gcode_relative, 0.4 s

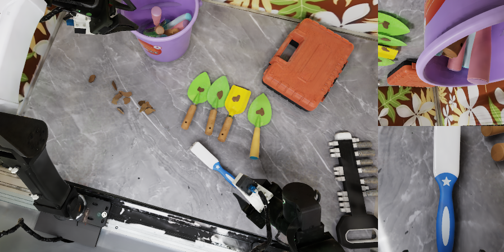R 164 -135 86, 31 60 -74, 90 -44 3, 46. L 469 226 251, 34 -57 -75, 92 36 14, 46. Camera 146 3 756, 21 6 -98, 25 -97 0

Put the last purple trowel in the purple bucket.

T1 G91 G1 X-0.4 Y-0.2 Z-0.9 A0.4 B-0.1 C-0.2 S47.1
T2 G91 G1 X-15.9 Y1.3 Z1.4 A0.1 B-0.1 C-0.1 S46.8
